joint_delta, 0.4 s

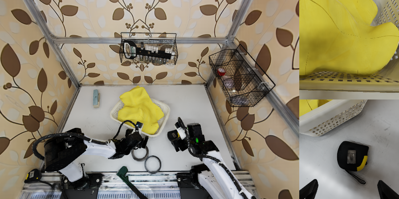R joints 11 43 23 -35 -10 -14, 203 -233 85, 51 29 -81, 49 -87 0, 92. L joints -63 97 35 17 -30 -23, 249 2 58, 72 -34 -60, -43 -90 0, 92. Camera -125 -55 859, 63 0 -77, -1 -100 0

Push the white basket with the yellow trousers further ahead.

L522684784287377338500
